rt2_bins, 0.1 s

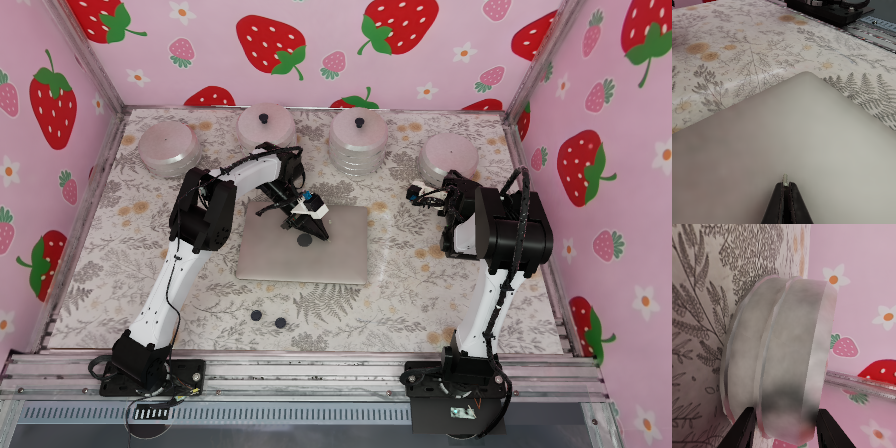R 475 -356 47, 94 -11 -32, 32 -4 95, 42. L 324 -31 26, -56 -71 -44, -78 62 -1, 5. Camera -144 -49 891, 50 -1 -87, 0 -100 2

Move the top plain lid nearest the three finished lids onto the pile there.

0 128 128 135 128 124 128 179 128 128 128 128 128 128 244
